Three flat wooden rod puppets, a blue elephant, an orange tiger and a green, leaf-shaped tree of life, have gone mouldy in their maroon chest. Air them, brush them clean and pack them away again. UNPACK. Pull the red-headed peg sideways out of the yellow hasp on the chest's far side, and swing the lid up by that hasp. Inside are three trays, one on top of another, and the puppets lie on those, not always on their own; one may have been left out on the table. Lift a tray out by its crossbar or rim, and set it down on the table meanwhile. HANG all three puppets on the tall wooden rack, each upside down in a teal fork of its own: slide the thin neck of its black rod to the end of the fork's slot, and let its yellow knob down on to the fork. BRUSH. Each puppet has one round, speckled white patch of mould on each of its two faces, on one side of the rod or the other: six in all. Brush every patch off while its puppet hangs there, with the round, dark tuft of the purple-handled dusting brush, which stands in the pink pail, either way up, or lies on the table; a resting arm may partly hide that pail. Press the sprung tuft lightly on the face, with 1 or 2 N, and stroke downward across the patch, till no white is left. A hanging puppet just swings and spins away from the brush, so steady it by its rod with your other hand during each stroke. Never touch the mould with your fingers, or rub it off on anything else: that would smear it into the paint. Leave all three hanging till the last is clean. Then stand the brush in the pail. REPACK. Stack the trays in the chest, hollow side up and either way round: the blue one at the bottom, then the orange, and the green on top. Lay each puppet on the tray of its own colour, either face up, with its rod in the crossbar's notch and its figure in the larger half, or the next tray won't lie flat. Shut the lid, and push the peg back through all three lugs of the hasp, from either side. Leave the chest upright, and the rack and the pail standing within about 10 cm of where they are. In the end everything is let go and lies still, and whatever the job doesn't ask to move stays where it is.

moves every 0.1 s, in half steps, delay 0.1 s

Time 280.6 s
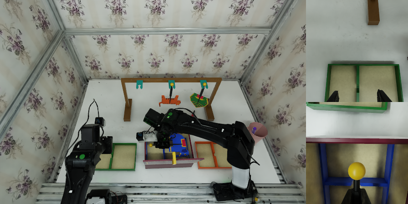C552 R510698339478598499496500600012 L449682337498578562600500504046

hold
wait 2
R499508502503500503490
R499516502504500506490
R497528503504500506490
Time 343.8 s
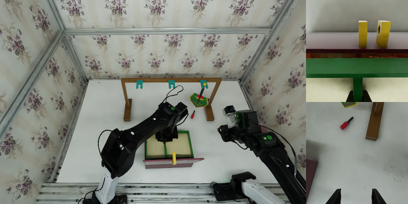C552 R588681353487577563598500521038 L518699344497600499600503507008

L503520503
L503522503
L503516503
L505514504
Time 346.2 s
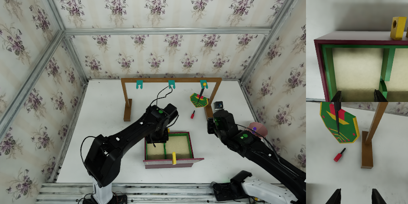C552 R580680368506555583599488501038 L507695342497600507600502508038

R478470543535522501500 L417470505528506498500
R485474535531520502500 L436464511524506497500
R485470533533520502500 L441460514529508495500
R485468533535522503500 L437466513529508495500
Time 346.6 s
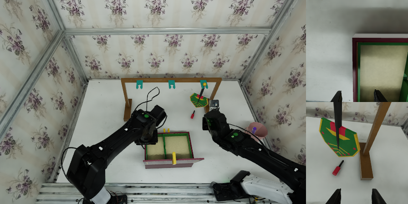C552 R576679373513545589599486493038 L495693341497599516600502507038

R480468536535524503500 L417470505530506497500
R484472529530520504500 L436466509526506498500
R483468526532522504500 L440464510530508497500
R481464527534522505500 L438468509530508499500
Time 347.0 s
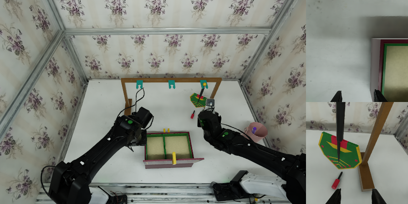C552 R573677377521534592597485483038 L483691340498597526600500507038

R476466528535524503500 L419470503532506500500
R482466522530520505500 L439466508528506498500
R480456523532522506500 L441466508532508500500
R475450526534522507500 L437470507531510502500
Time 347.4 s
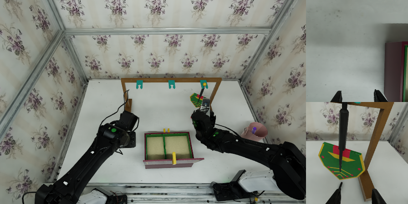C552 R571677380529523593595486473038 L472688338498593536600499507038

R468452528534524505500 L425472503533508502500
R475458519530520505500 L444468505529508501500
R481458515527520507500 L460470508529512501500
R484458512525518508500 L470476507525512500500
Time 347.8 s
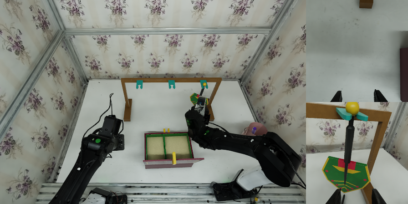C552 R567675384538512592592489464038 L460686337496588547600500508038

R481462513523516507500 L469478505525510500500
R482470509519514506500 L477474507523510499500
R483474507515512505500 L482474511523510499500
R484476505513510504500 L487476513520510498500
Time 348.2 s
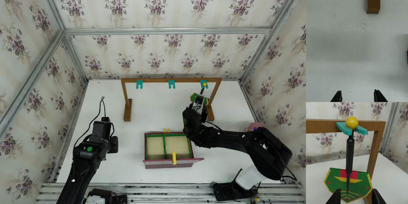C552 R565672386544505590590493456038 L453686336495585553600501508038

R484478503511508504500 L490478511520510498500
R484482503511506504500 L493476510519508500500
R484484503510506503500 L493476510519508500500
R484484505510506503500 L493476510519508500500
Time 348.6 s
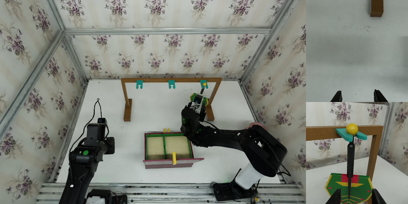C552 R564671387547502588588495453038 L450685335495583556600501507038

R484486503508504502500 L494478511517508499500
R485488501507502504500 L500478513515508499500
R487490500505502504500 L506478514513508498500
R487492500 L506480514513506498500
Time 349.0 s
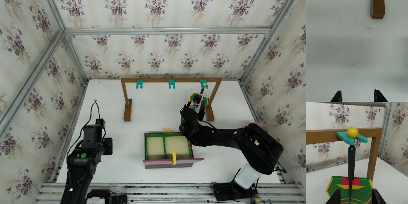C552 R564670388549500587587497451038 L448685335495581558600502507038

R487492500 L506480514513506498500
R487494502 L504480514513506498500
R489496501 L505482510511504497500
R494498500 L504488508507502498500
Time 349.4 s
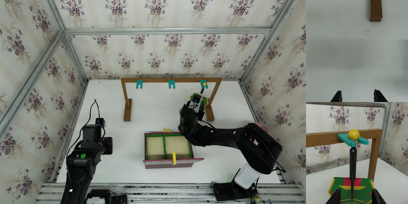C552 R563669388550499587587498450038 L449683336496579561600501505038

L503494503
hold
hold
hold
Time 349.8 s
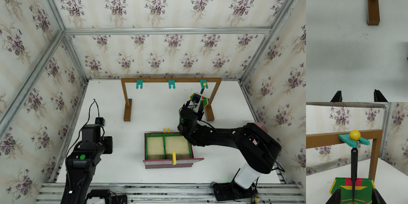C552 R562669388550499587587499450038 L449682337497578563600500504038

hold
R512502529499500502500
R523504552499502504500
R522504555
R528508555497500503500
R520510549495496503500
